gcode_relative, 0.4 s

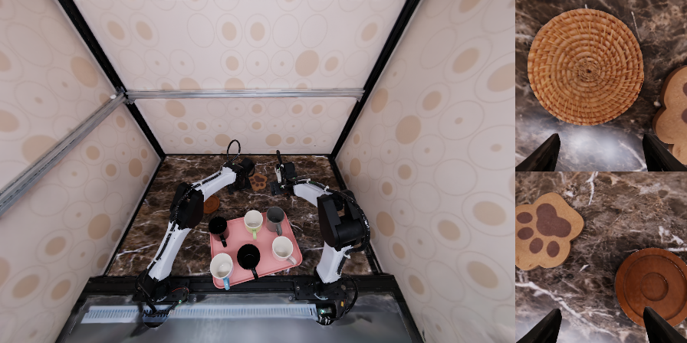R 443 -182 66, 53 14 -84, 26 -97 0, 81. L 458 35 25, 29 7 -95, 33 -94 3, 78. Camera -61 -58 798, 64 -1 -77, -1 -100 0

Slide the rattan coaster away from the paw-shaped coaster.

T1 G91 G1 X0.8 Y0.5 Z0.0 A-0.2 B0.2 C0.4 S80.8
T2 G91 G1 X0.0 Y-0.1 Z-0.7 A0.1 B-0.2 C0.4 S77.9
